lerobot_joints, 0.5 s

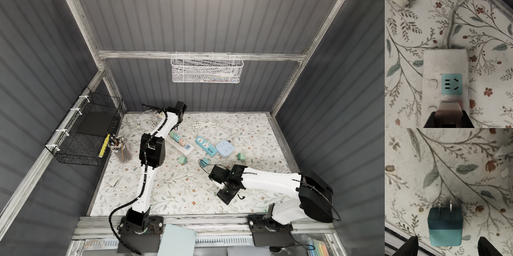R joints 58 86 50 -54 1 12, 120 -109 55, -1 -2 -100, 72 -69 1, 62. L joints -18 141 130 -64 -31 -61, 537 221 101, 38 43 -82, 74 -68 -1, 25. Camera -112 80 887, 63 -2 -78, -2 -100 1
{"right_j1.pos": 57.8, "right_j2.pos": 85.9, "right_j3.pos": 49.5, "right_j4.pos": -54.1, "right_j5.pos": 0.8, "right_j6.pos": 12.2, "right_grip.pos": 66, "left_j1.pos": -18.1, "left_j2.pos": 140.9, "left_j3.pos": 130.5, "left_j4.pos": -63.7, "left_j5.pos": -31.1, "left_j6.pos": -61.3, "left_grip.pos": 27}

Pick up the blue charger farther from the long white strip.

{"right_j1.pos": 58.0, "right_j2.pos": 89.7, "right_j3.pos": 46.2, "right_j4.pos": -46.7, "right_j5.pos": 0.8, "right_j6.pos": 12.4, "right_grip.pos": 67, "left_j1.pos": -18.3, "left_j2.pos": 141.1, "left_j3.pos": 129.6, "left_j4.pos": -63.5, "left_j5.pos": -31.7, "left_j6.pos": -62.1, "left_grip.pos": 0}
